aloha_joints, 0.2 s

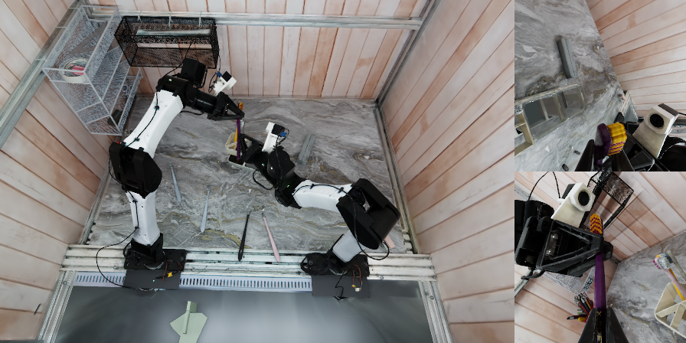R joints 47 88 41 51 9 53, 332 17 251, 78 62 5, 40 -44 -81, 9. L joints -18 116 120 -63 57 -12, 399 30 282, 1 -88 -48, -40 -44 80, 15. Camera -198 -47 961, 50 2 -87, 3 -100 0
[-0.313, 2.033, 2.102, -1.102, 0.991, -0.203, 0.16, 0.818, 1.535, 0.714, 0.882, 0.160, 0.929, 0.10]

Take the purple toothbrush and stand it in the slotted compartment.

[-0.310, 2.053, 2.131, -1.130, 0.998, -0.189, 0.00, 0.818, 1.535, 0.714, 0.884, 0.159, 0.929, 0.00]
